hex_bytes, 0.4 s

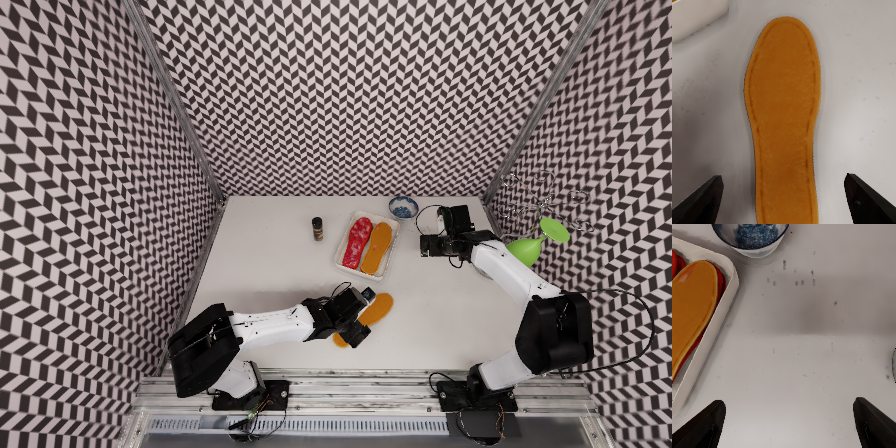R 319 751 513, -1 84 54, 100 -1 3, 90. L 50 835 302, 40 86 32, 63 -1 -77, 90. Camera 889, 0 78 63, 100 1 0

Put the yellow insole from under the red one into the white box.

80080080080080080007380A7F97FD80B804802084
